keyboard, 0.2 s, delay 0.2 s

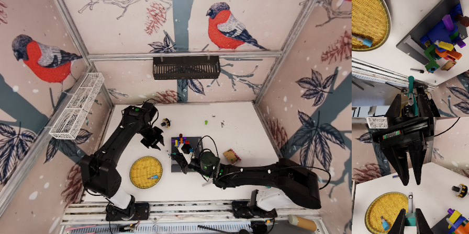R -18 673 324, -86 15 49, 50 4 86, 11. L -84 667 366, 42 90 -10, 65 -21 73, 22. Camera 883, -1 77 64, 100 1 0

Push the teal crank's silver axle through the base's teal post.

R> d10 f9 s6 k4 e2 x11 L> x1
